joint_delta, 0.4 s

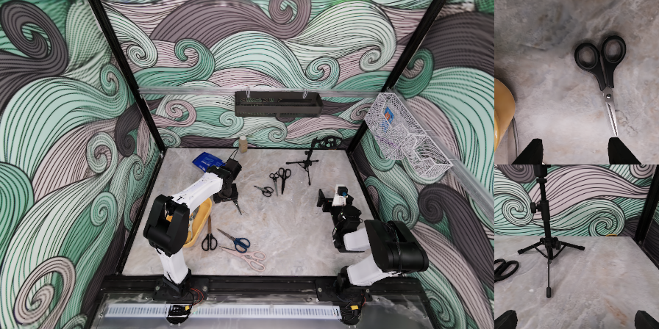R joints -1 91 11 72 2 -2, 364 -318 125, 99 -6 -12, -5 -100 4, 89. L joints -27 103 78 -55 -7 -37, 342 156 98, 23 2 -97, 19 -98 2, 48. Camera -124 65 893, 64 0 -77, 1 -100 1

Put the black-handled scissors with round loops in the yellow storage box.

R500500500500500500501 L471567553496465388501
